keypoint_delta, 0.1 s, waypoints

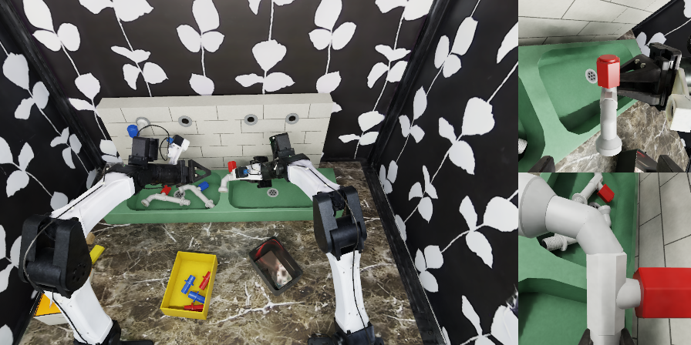R -51 730 638, -79 56 26, -15 -58 80, 18. L -178 659 583, 77 49 41, 63 -67 -38, 69. Camera 889, 0 74 67, 100 0 0

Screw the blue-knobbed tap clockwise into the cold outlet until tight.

R499499499499491516504512487 L501499498506493490504503495
